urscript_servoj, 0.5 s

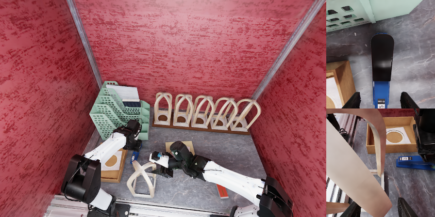R joints 56 89 60 -11 -27 -20, 182 93 170, 1 82 -57, 100 -1 0, 44. L joints -12 89 62 -48 -1 -6, 318 241 85, 25 -3 -97, -11 -99 1, 48. Camera -78 53 872, 69 4 -72, 9 -100 3
servoj([0.9723, 1.5505, 1.0446, -0.1847, -0.4763, -0.3563]) # right
rq_move(128) # right
servoj([-0.2150, 1.5572, 1.0819, -0.8370, -0.0200, -0.0996]) # left
rq_move(116) # left

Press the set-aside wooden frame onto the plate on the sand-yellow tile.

servoj([0.9727, 1.5775, 1.0498, -0.1632, -0.4881, -0.3613]) # right
